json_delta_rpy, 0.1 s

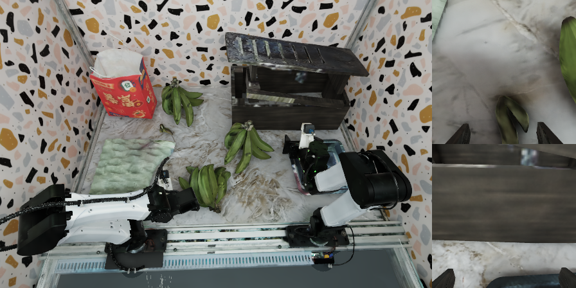R 352 -298 99, 96 -4 -27, -3 -100 4, 93. L 129 203 33, 49 10 -87, 14 -99 -3, 58. Camera -179 46 851, 56 -2 -83, -3 -100 0

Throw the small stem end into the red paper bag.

{"left": {"position": {"x": -0.7, "y": 2.3, "z": -2.2}, "rotation": {"roll": 0.5, "pitch": 0.2, "yaw": 0.1}, "grip": 0.57}}
